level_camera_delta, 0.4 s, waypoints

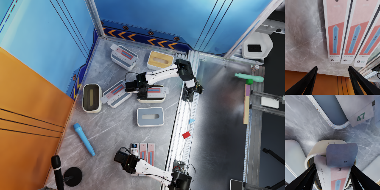R -1 1220 385, 1 100 5, 0 -5 100, 73. L -56 1205 -87, -4 99 -16, 100 3 -4, 76. Camera 1299, 0 96 29, 100 0 0

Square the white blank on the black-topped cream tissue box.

R502493499504501500493 L504457499500500500501
